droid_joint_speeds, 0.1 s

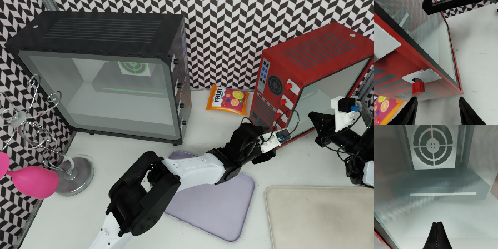R joints -17 112 49 55 -47 -5, 489 -322 152, 86 51 -11, 51 -86 -2, 0. L joints -48 141 100 21 -1 33, 451 -198 88, 63 -69 -37, -76 -42 -50, 56. Camera 2 -2 725, 62 9 -78, 5 -100 -8

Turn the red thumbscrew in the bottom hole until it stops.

[0.00, 0.00, 0.00, 0.00, 0.00, 0.00, 1.00, 0.14, 0.21, -0.17, 0.89, 0.52, -0.40, 0.40]
